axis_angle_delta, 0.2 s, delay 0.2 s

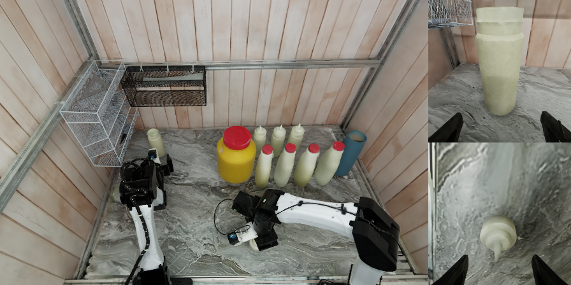R 161 -21 66, 0 0 -100, 94 35 0, 73. L 515 409 51, 98 18 -10, 18 -98 0, 89. Camera -139 101 911, 66 4 -75, 3 -100 -3

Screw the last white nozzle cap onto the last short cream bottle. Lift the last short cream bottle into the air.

right position: -0.3 0.4 -2.6; rotation: 0.70 -0.57 0.43 1.4; gripper: 7.4
left position: 3.8 0.9 0.0; rotation: 0.11 -0.96 0.24 2.1; gripper: 9.0
